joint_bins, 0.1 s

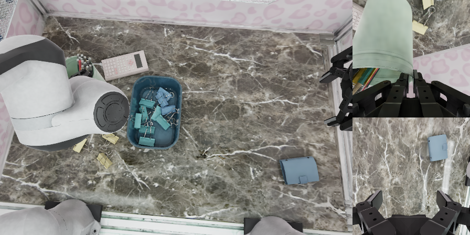R joints 1 -40 -1 -153 0 113 44, 335 -305 313, 1 1 -100, -100 -2 -1, 85. L joints 26 -26 -45 -167 58 145 7, 376 321 182, 38 65 -66, -86 50 -1, 6. Camera 147 -3 754, 28 2 -96, 8 -100 0

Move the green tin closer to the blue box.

128 128 128 128 128 128 128 255 130 129 125 128 130 128 125 1
